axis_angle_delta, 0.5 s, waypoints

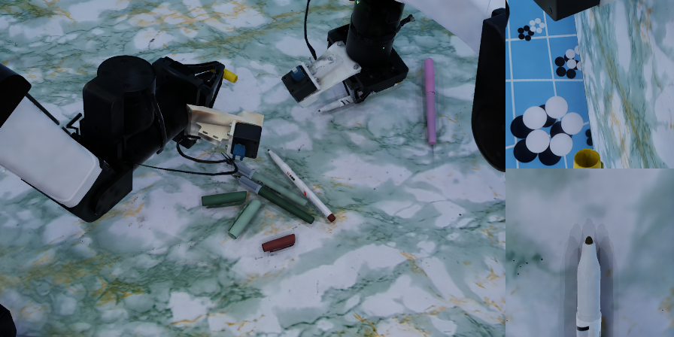R 422 -90 15, 0 -1 -100, 87 50 -1, 9. L 377 104 91, 85 -45 -28, -24 14 -96, 13. Camera -109 9 707, 49 5 -87, 10 -100 0

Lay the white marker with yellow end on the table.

right position: -1.4 0.5 4.5; rotation: 0.13 0.12 -0.98 7.2; gripper: 0.0
left position: 0.0 0.0 0.0; rotation: -0.50 -0.87 0.03 0.1; gripper: 0.0
